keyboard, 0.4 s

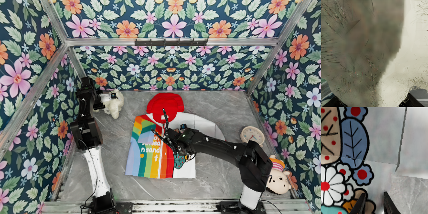R 156 816 362, 30 88 37, 94 -34 5, 28. L -369 822 678, 4 86 50, 20 49 -85, 66. Camera 902, 0 79 61, 100 0 0

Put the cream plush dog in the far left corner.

R> a10 f32 w2 k1 e1 j7 x28 L> x40
